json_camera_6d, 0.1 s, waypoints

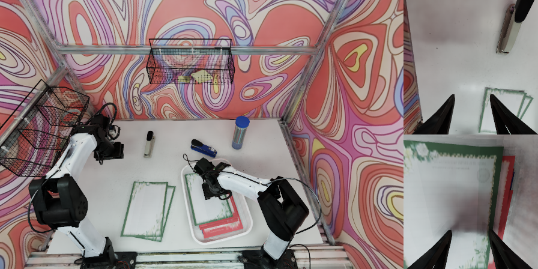R 64 259 880, 6 48 88, 96 -25 7, 65. L -389 100 875, -4 43 90, 99 -7 7, 60. Camera 883, 0 -64 -77
{"right": {"position": [0.064, 0.259, 0.880], "rotation": [-0.257, -0.842, 0.474, 0.965, -0.253, 0.073], "gripper": 0.065}, "left": {"position": [-0.389, 0.100, 0.875], "rotation": [-0.093, -0.901, 0.424, 0.995, -0.068, 0.075], "gripper": 0.060}}

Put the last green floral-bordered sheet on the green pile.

{"right": {"position": [0.062, 0.266, 0.888], "rotation": [-0.257, -0.834, 0.488, 0.964, -0.254, 0.074], "gripper": 0.067}, "left": {"position": [-0.389, 0.100, 0.875], "rotation": [-0.085, -0.903, 0.421, 0.996, -0.061, 0.070], "gripper": 0.060}}
